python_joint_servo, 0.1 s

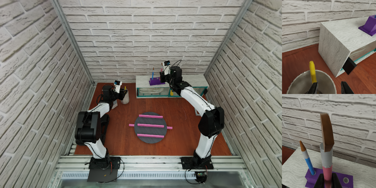R joints 21 109 100 -8 0 0, 550 -91 307, 89 34 -30, 36 -93 0, 8. L joints -1 100 58 19 30 3, 488 204 174, 79 -53 -32, -51 -85 15, 33. Camera -117 65 879, 63 0 -78, 0 -100 0
right.servo_j([0.368, 1.897, 1.739, -0.138, -0.002, -0.007])
right.gripper.move(0.008)
left.servo_j([-0.019, 1.739, 1.019, 0.340, 0.527, 0.046])
left.gripper.move(0.033)

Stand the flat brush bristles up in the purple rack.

right.servo_j([0.370, 1.903, 1.736, -0.133, 0.000, -0.012])
right.gripper.move(0.000)
left.servo_j([0.010, 1.752, 1.077, 0.255, 0.550, 0.168])
left.gripper.move(0.034)
